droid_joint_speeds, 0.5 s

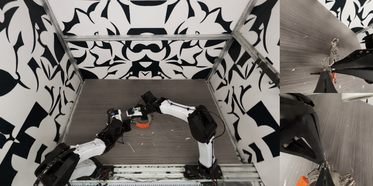R joints 43 116 85 -26 -35 -58, 303 97 109, -5 73 -69, 94 27 21, 1. L joints -34 69 16 29 -7 -47, 282 125 101, 78 -43 -46, -6 -78 62, 2. Camera -128 61 899, 63 -1 -78, -1 -100 1

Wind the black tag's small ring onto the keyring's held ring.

[-0.01, 0.00, 0.01, 0.00, 0.01, 0.36, 1.00, -0.37, 0.86, -0.12, 1.36, -0.80, 0.11, 1.00]
